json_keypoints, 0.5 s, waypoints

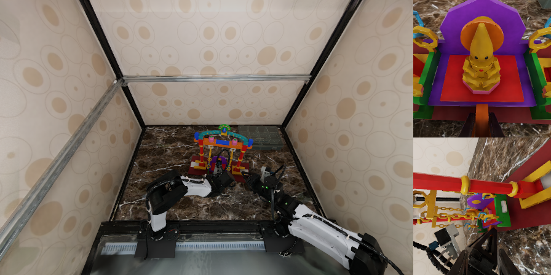R 233 -143 151, 78 50 -38, -21 -35 -91, 29. L 285 -7 59, 74 -12 -66, -16 -99 1, 12. Camera -126 71 897, 65 -2 -76, -2 -100 0
{"right": {"points": [138.9, -202.2, 196.3, 238.1, -133.9, 173.7, 227.6, -151.3, 128.9]}, "left": {"points": [195.6, 7.9, 137.8, 282.3, -22.6, 58.9, 287.3, 9.1, 58.7]}}

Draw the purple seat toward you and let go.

{"right": {"points": [139.3, -201.8, 198.0, 238.2, -133.3, 174.5, 227.2, -151.2, 129.1]}, "left": {"points": [187.3, 10.7, 144.9, 268.3, -16.7, 60.2, 272.1, 3.0, 59.8]}}
